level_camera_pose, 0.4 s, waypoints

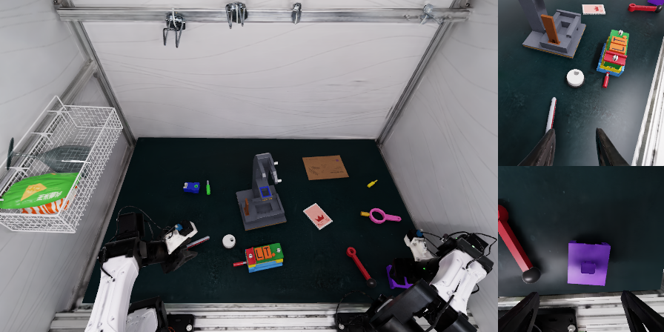R 478 796 244, -2 98 19, 100 3 -7, 87. L -168 754 309, 67 64 38, 49 1 -87, 46. Camera 877, 1 77 64, 100 -1 0
R619699311498598519600503493087 L458688327567564538549501413046

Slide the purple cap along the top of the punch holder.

R622702311502597525599500489088 L458688327566565538549501413046
